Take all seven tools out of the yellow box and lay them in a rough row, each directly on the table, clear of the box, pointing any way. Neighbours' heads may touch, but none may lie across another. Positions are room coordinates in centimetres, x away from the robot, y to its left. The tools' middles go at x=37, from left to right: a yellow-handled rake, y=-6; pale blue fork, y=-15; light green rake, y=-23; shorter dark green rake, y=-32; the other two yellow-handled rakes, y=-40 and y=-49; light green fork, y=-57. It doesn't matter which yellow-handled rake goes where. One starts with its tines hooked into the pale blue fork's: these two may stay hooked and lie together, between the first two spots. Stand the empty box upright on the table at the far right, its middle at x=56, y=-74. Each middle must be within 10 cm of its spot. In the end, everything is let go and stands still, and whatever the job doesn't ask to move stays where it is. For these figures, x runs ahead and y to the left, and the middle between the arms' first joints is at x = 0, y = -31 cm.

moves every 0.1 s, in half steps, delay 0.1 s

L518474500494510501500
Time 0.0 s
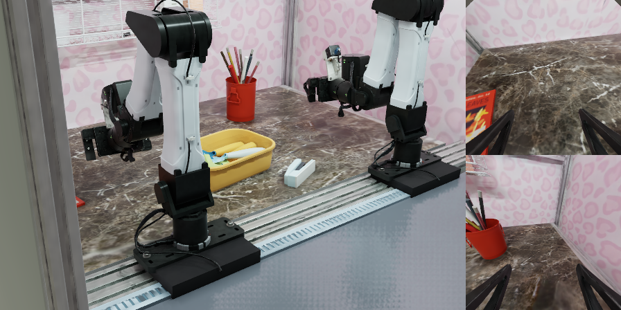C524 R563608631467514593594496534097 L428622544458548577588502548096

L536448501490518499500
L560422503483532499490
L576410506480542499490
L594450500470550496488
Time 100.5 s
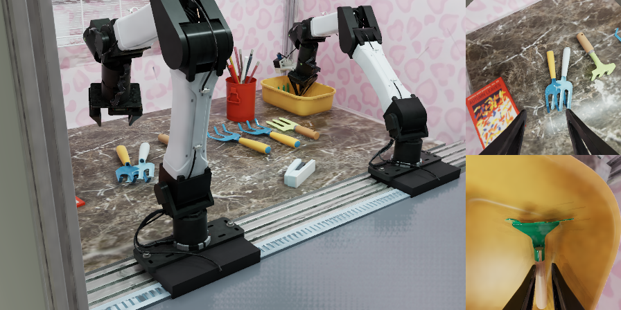C524 R557634688496594535564475573025 L435605534482583552597506525058

R497510497499500502476
R497498500502500501476
R497498500502502501485
R498498499500500500485
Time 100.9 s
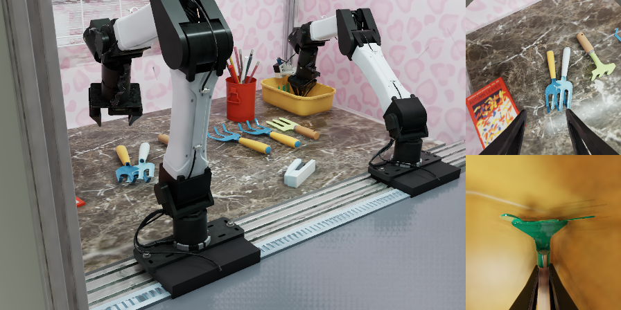C524 R557637688496594533564477574016 L435605534482583552597506525058

R500498500500502500485
R500474497
R499450494
R502420491
R503396490
R503390490505498504490
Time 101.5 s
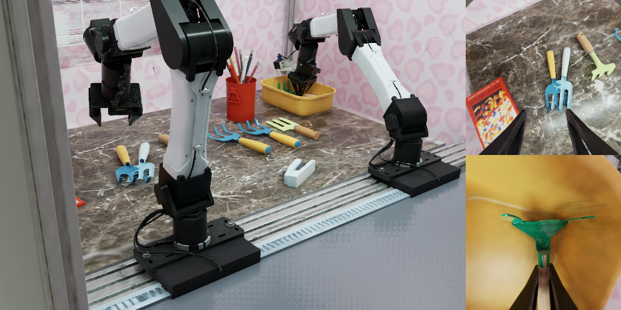C524 R557633688496594533565477573016 L435605534482583552597506525058

R505392488506496508490
R506404489506494508490
R504404495509494510490
R506414499511494509490
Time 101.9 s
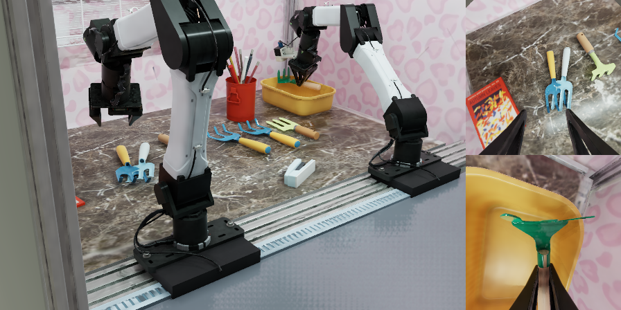C524 R556623688492594535565478573016 L435605534482583552597506525058

R506422499512494507490
R501432498510494503490
R500444497509494502490
R500454497507496501490
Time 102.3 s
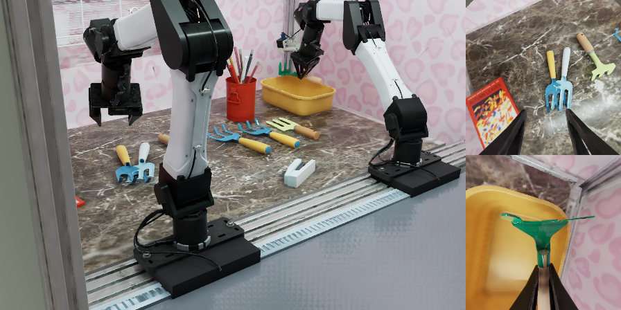C524 R557618688489592537565479573016 L435605534482583552597506525058

R501456496507496501490
R501456496507496501490
R501456496507496501490
R501460498507496501490
R501474498
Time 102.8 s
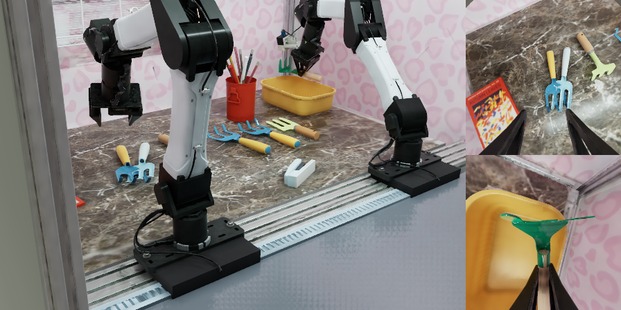C524 R557613688488591539565477573016 L435605534482583552597506525058

R501494498
R501508496
R501512496
R500512497
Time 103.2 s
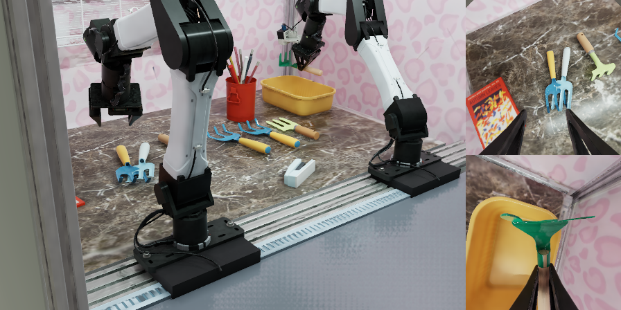C524 R557611688488591540564476573016 L435605534482583552597506525058

R500506500
R500504500
R500504500
R499504502
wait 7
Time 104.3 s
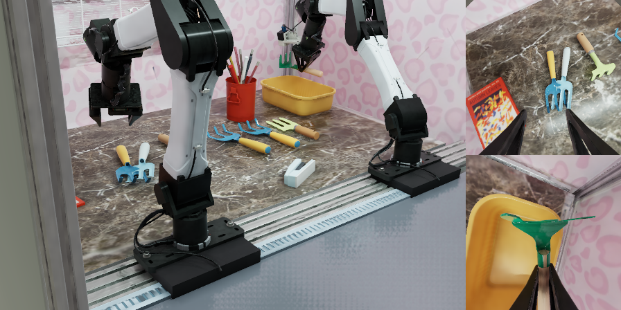C524 R557611687488591540564476573016 L435605534482583552597506525058

R502506501
R500508500
R500508500
R501494477
R503480456
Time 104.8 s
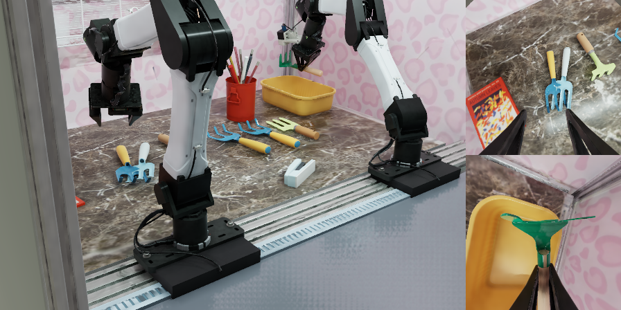C524 R557611688488591540564476573016 L435605534482583552597506525058

R506468430497502500490
R501434423506502502490
R493420424515502504490
R491432423516500506490
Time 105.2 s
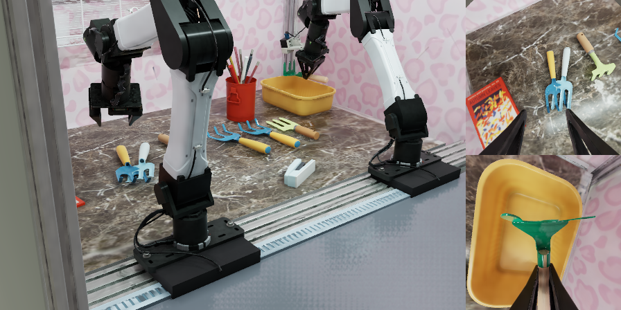C524 R559613676490594532564481575016 L435605534482583552597506525058

R494456422513502503490
R499472423512504502490
R500478425510504501490
R500474422512504502490
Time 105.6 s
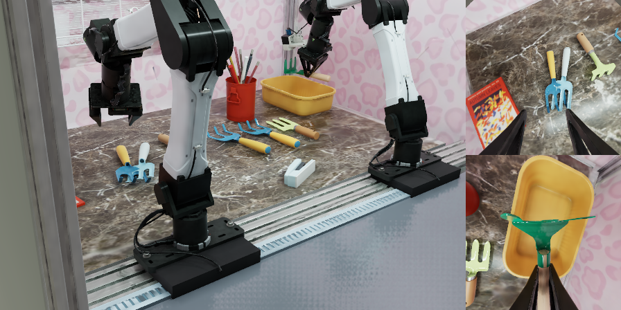C524 R559610659489594533563481576016 L435605534482583552597506525058

R501470423512504502490
R503470422512504502490
R500474422512504502490
R500480419510504501490
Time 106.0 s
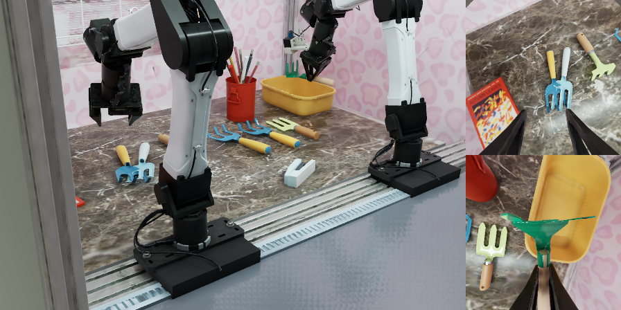C524 R559608646488594533562481576016 L435605534482583552597506525058

R494484417508506499490
R490486419508506499490
R483486421508506499490
R480488421507508501490
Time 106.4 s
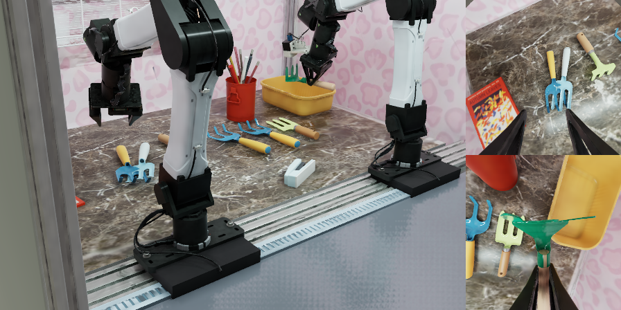C524 R556608631489593534561480576016 L435605534482583552597506525058

R473490423507508501490
R469494425506510499490
R464496428503510497490
R463498432503510497490
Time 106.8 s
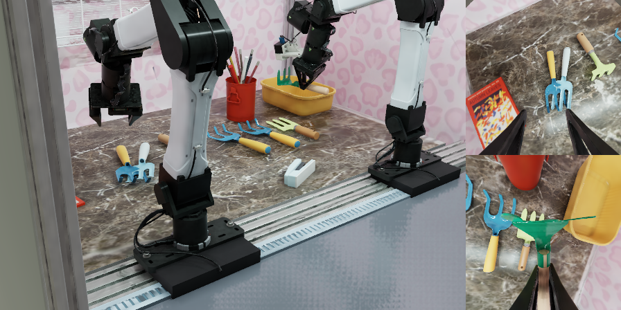C524 R549607621488593535560479577016 L435605534482583552597506525058

R460498438503512497490
R456498443504512495490
R451498449504512495490
R445498454504512495490
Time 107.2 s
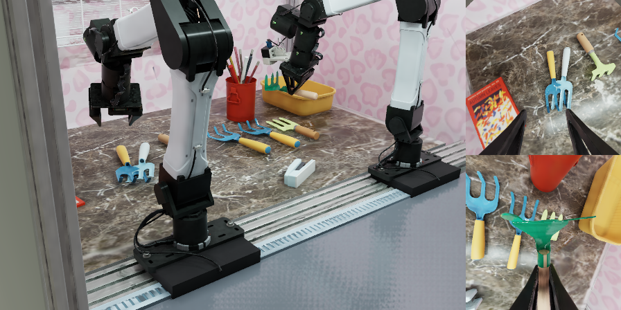C524 R538608608488594533560480578016 L435605534482583552597506525058

R445498457504512495490
R445498457504512495490
R445498457504512495490
R444498458504512495490
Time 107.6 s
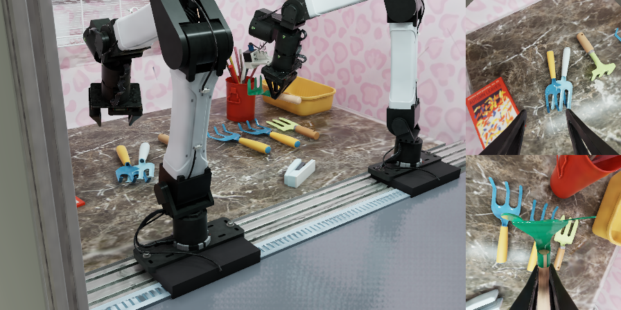C524 R526608600489594532560480577016 L435605534482583552597506525058

R445498460504510495490
R444498461504510495490
R445500462504510495490
R444502461505510494490
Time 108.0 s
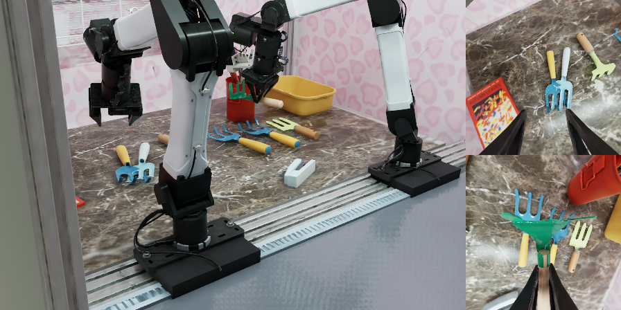C524 R513609593490594531561481577016 L435605534482583552597506525058

R445506462504508493490
R444510464504508493490
R447516467504508493490
R447520467506508492490
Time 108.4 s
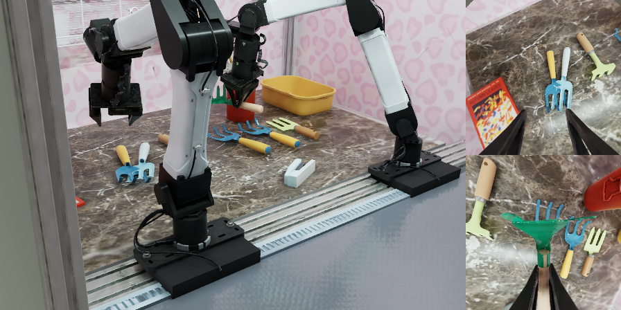C524 R502610587490595530562482577016 L435605534482583552597506525058

R453530469506506492490
R455540470506506492490
R474558484506506492490
R487566497506506492490
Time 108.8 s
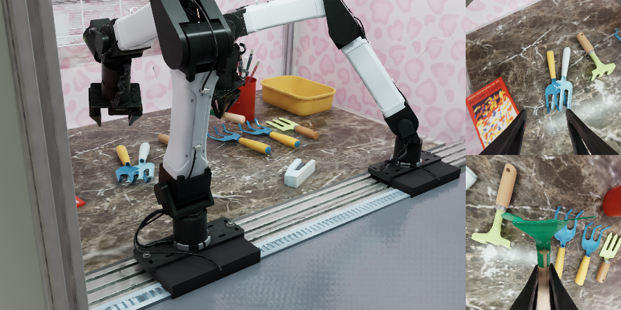C524 R491616580492595529562482576016 L435605534482583552597506525058

R499550504507504495490
R501548508508504496490
R504548508508504496490
R505552509508504496490
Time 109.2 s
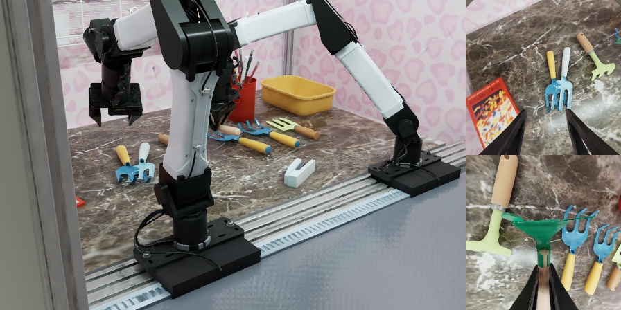C524 R489624580493595529562481576016 L435605534482583552597506525058

R508542509508502496490
R508536509508502496490
R505528509510502498490
R507530511508502496490
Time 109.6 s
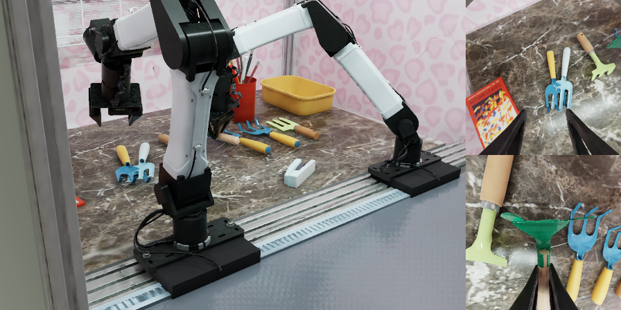C524 R488629580493595529563482576016 L435605534482583552597506525058

R509532510508502496490
R514530509508502494490
R512528510508502494490
R512528510507502495490
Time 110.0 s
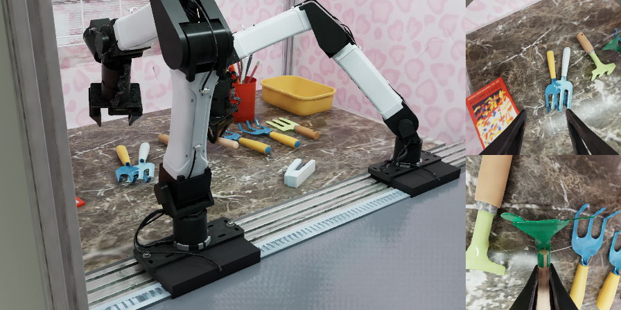C524 R488632580493595529563482576016 L435605534482583552597506525058

R512526510507502495490
R515520510508502494490
R514514509508502494490
R515512510508502494490
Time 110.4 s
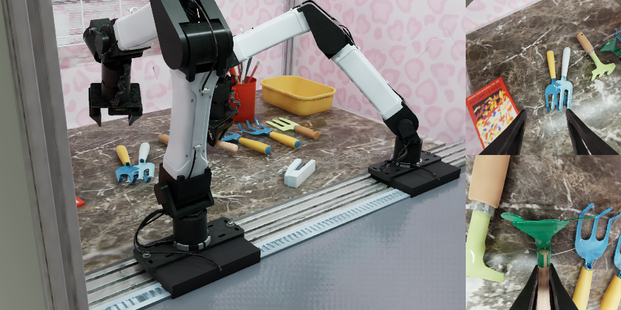C524 R488634580492595529563482576016 L435605534482583552597506525058

R515512510508502494490
R515512510508502494515
R514510509507502495515
R509508505505502497513
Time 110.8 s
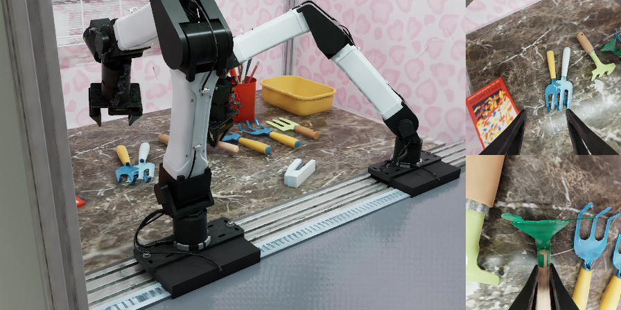C524 R489635581494595531563480575023 L435605534482583552597506525058

R506504502
hold
hold
hold
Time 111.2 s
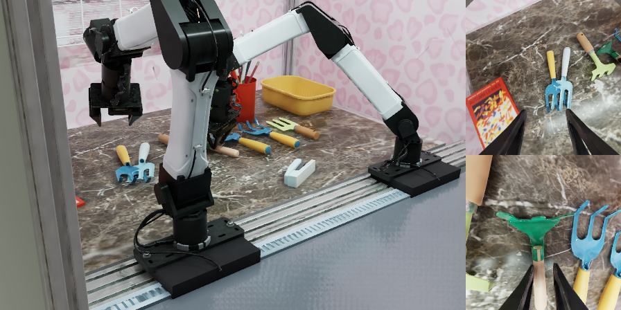C524 R489635582495594533563477574029 L435605534482583552597506525058

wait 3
R502474488
R502450478
R507422467499498502507
R506394458499500504507
R509380455499500507514
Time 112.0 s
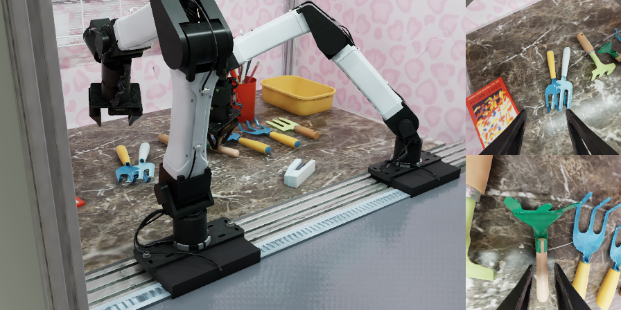C524 R491633577498595533562476575036 L435605534482583552597506525058

R513374456501502508511
R516386462499502507513
R520402467501502506508
R519416474500502503508
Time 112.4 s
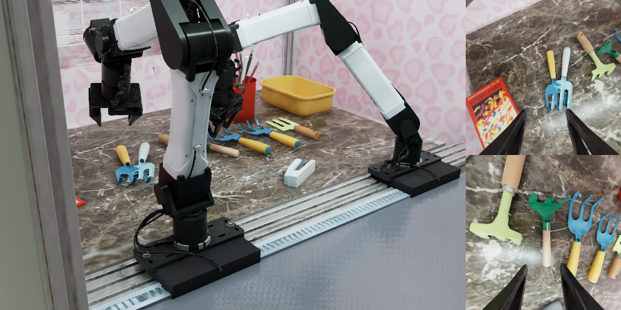C524 R492620570496595532562477575053 L435605534482583552597506525058

R519424477500502503505
R513430482501502506505
R510434488501502508500
R508442494501502508500
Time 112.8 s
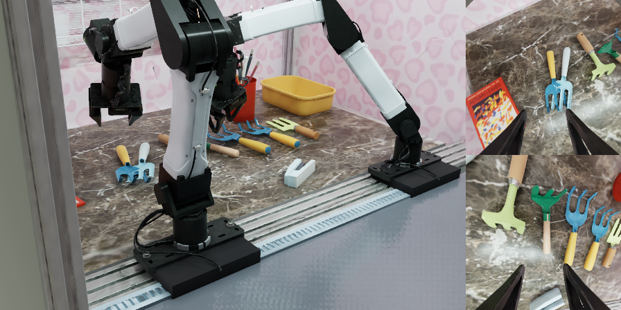C524 R494617567498595532562476575059 L435605534482583552597506525058

R504446498501502508500
R500450500501500508500
R497452500501500511500
R497454500501500511500
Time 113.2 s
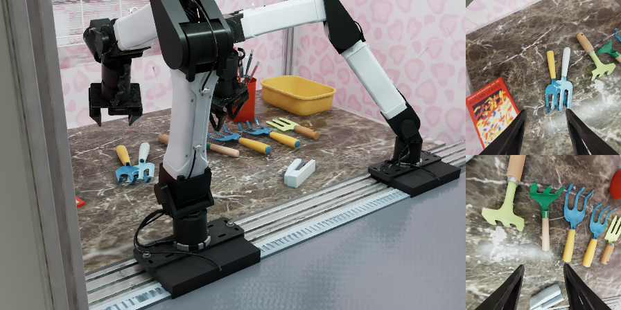C524 R495615567499595532562475574060 L435605534482583552597506525058

R497454500501500511500
R497460500501500508500
R497472500
R498490499
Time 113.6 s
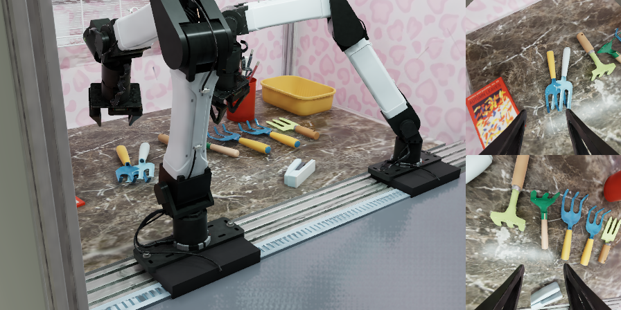C524 R494609567494594533564478574060 L435605534482583552597506525058

R503504500
R503506500
R501506498
R501506498
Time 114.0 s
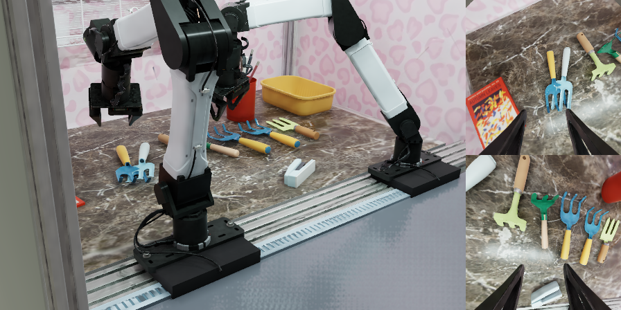C524 R494609567494594533563478574060 L435605534482583552597506525058

R500506500
R500506500
R500506500
R500504500
